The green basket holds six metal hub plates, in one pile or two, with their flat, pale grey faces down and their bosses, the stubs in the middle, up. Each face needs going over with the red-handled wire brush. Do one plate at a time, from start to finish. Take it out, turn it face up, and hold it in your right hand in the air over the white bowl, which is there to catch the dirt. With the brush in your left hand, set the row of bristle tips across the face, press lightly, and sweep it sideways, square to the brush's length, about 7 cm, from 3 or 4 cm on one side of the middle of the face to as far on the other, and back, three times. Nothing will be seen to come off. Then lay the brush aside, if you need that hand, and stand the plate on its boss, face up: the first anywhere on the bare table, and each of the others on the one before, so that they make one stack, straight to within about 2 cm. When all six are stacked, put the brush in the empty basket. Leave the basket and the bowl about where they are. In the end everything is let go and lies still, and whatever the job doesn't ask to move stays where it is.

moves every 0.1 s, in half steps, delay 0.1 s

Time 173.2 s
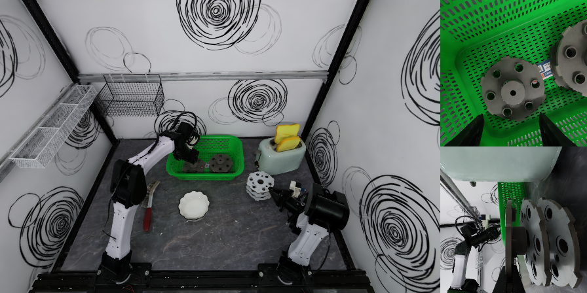C547 R555700364434511574504599489006 L462702407514593534592501461063

R501516496496502504495
R503516497494502506495
R501508499499500501514
R501502499504500498513
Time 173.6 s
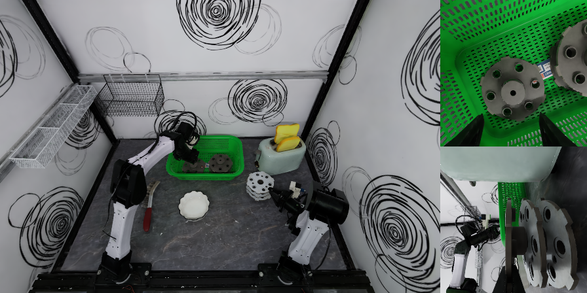C547 R555700364434509575504600491007 L462702407514593534592501461063

R501502499503500500527 L506512508501500499500
R501506499499500501517 L510526518504500498500
R500508497499500501509 L513546524
R501510499 L516560527
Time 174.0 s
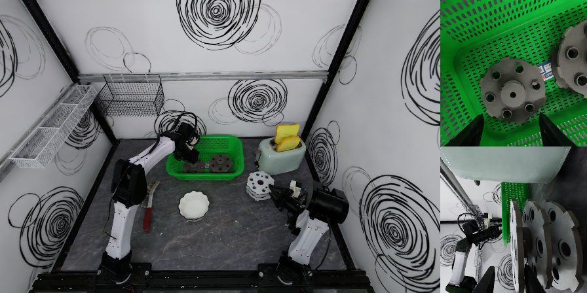C547 R555698364434508575506600494034 L462705409514593534592501461063

R500512497 L513566521
R500512497 L510568513
R500512497 L506560500500502500500
R501506499 L503552494497502500500
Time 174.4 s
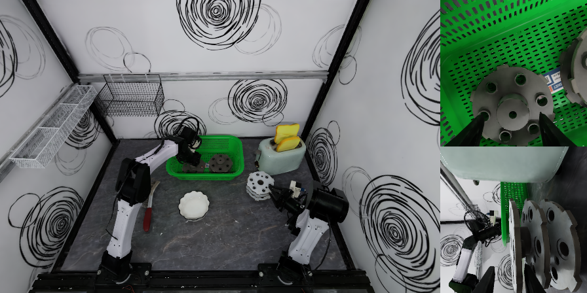C547 R555700364434508575505600493034 L463714411514593534592501461063

L503532497
L503522497
L503516497
L501514496
